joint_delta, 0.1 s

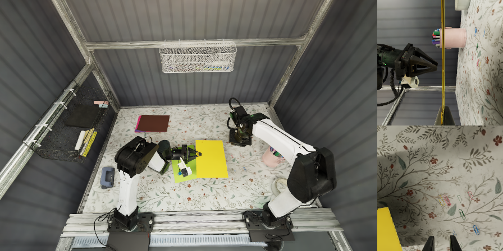R joints 17 95 77 -60 5 29, 331 -208 135, 21 -1 -98, -19 -98 -4, 18. L joints -27 124 40 83 63 90, 287 -14 106, -1 -100 -1, -2 1 -100, 0. Camera -79 23 821, 62 2 -79, -1 -100 -3

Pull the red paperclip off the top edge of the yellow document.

R559566609411525672499 L500500500500500500499
